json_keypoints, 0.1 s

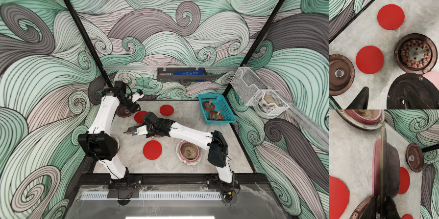R 281 209 187, 30 66 -69, 80 21 56, 11. L 417 256 262, 40 -34 -85, -70 -71 -5, 54. Camera -55 60 795, 65 0 -76, 0 -100 0
{"right": {"points": [244.6, 129.7, 269.4, 268.5, 205.7, 178.3, 293.7, 212.3, 195.8]}, "left": {"points": [369.2, 296.0, 364.4, 391.1, 229.3, 260.3, 442.7, 281.8, 263.6]}}

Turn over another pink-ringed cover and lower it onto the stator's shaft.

{"right": {"points": [244.4, 131.4, 269.0, 278.9, 205.6, 180.7, 287.0, 216.5, 195.3]}, "left": {"points": [383.7, 282.2, 365.4, 399.5, 222.6, 255.9, 460.9, 262.8, 268.2]}}
